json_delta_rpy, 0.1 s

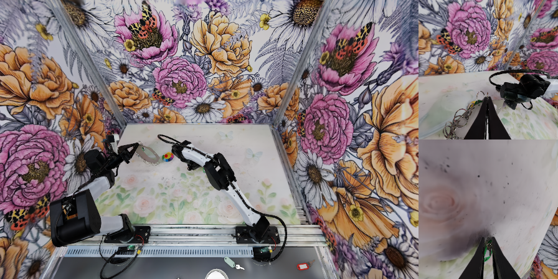R 378 -32 19, 28 -44 -85, 27 -82 51, 13. L 351 289 241, 77 -64 -1, -59 -72 37, 2. Camera -149 -83 875, 65 1 -76, 0 -100 0

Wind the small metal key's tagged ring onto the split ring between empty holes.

{"right": {"position": {"x": -0.5, "y": 0.2, "z": 2.8}, "grip": 0.19}, "left": {"grip": 0.00}}
